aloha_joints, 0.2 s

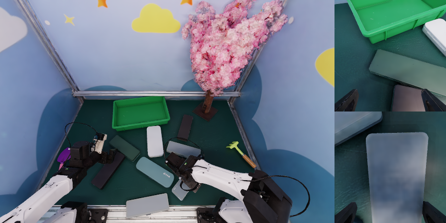R joints 52 79 42 -51 16 93, 165 -175 33, 20 -16 -97, -69 -73 -3, 92. L joints -5 59 22 0 11 6, 296 247 90, 75 -25 -61, -29 -96 4, 92. Camera -58 -57 808, 65 -2 -76, -1 -100 1
[-0.082, 1.032, 0.376, -0.007, 0.185, 0.097, 1.00, 0.904, 1.385, 0.732, -0.895, 0.272, 1.618, 1.00]

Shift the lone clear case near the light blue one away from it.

[-0.178, 0.911, 0.388, -0.215, 0.225, 0.150, 1.00, 0.892, 1.402, 0.692, -0.839, 0.265, 1.606, 0.92]
